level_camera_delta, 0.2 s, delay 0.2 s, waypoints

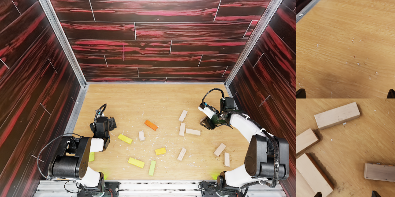R 341 787 454, -32 86 39, 76 -1 65, 53. L -277 820 473, -29 50 81, 94 1 33, 90. Camera 881, 0 78 62, 100 0 0

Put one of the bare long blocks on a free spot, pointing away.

R475505480479465478499
